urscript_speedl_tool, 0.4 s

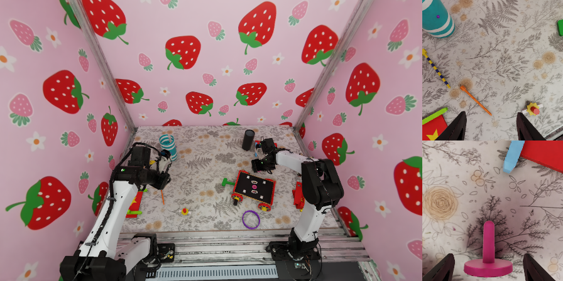R 289 833 542, -6 94 35, 99 0 17, 74. L -198 673 381, 25 86 45, 88 0 -47, 53. Camera 863, 1 74 67, 100 -1 0

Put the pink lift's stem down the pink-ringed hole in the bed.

speedl(in_tool([0.000, 0.000, 0.000, 0.00, 0.00, -0.01]), a=5) # right
rq_move(69) # right
speedl(in_tool([0.000, 0.000, 0.000, 0.00, 0.00, 0.00]), a=5) # left
rq_move(115) # left
